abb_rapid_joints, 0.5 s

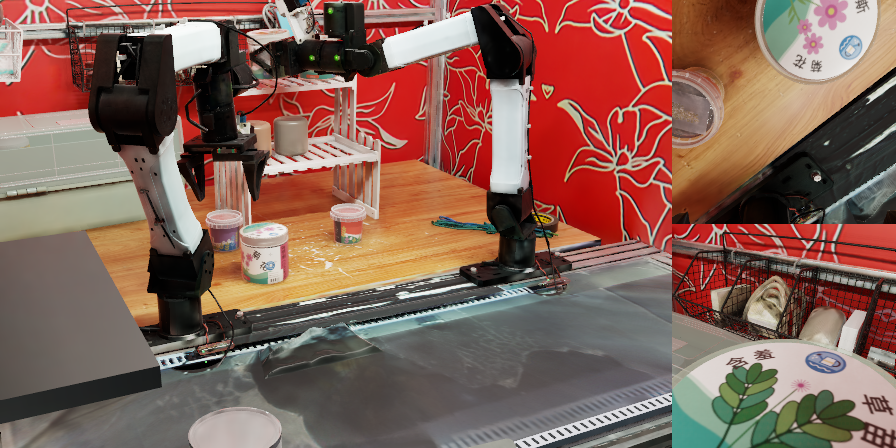R joints 37 93 75 17 6 -5, 437 -7 353, 87 50 -2, 50 -86 8, 81. L joints -40 66 67 -89 4 0, 118 189 177, -3 -8 -100, -64 -77 8, 90. Camera -1078 549 550, 86 -40 -33, -42 -91 0
T_ROB_R: MoveAbsJ [36.9,93.2,75.2,16.9,6.1,-4.6], vmax, fine, tool0;
T_ROB_R: g_MoveTo 81.4;
T_ROB_L: MoveAbsJ [-40.2,66.4,66.8,-89.0,3.9,-0.4], vmax, fine, tool0;
T_ROB_L: g_MoveTo 90.3;

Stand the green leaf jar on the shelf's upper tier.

T_ROB_R: MoveAbsJ [35.0,114.5,100.1,13.4,6.7,-0.4], vmax, fine, tool0;
T_ROB_R: g_MoveTo 70.1;
T_ROB_L: MoveAbsJ [-45.4,76.6,60.4,-74.6,-0.3,18.5], vmax, fine, tool0;
T_ROB_L: g_MoveTo 91.4;
